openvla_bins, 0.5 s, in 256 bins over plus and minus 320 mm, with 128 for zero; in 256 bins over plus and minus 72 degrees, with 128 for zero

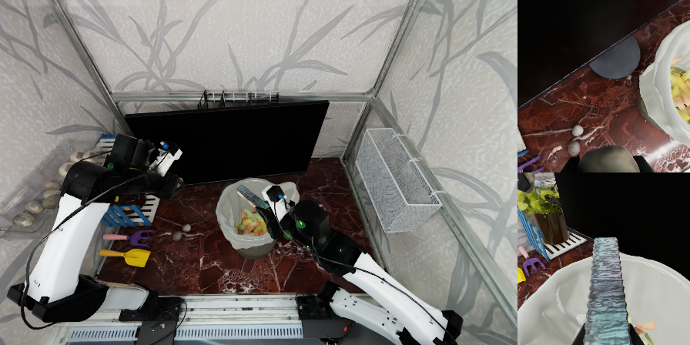R 10 105 638, -70 -31 64, 68 -56 47, 23. L -249 34 641, 29 9 95, 89 32 -31, 38. Camera 894, 0 -65 -76

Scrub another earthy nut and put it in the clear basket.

128 128 128 128 128 128 0 180 123 113 149 159 134 0
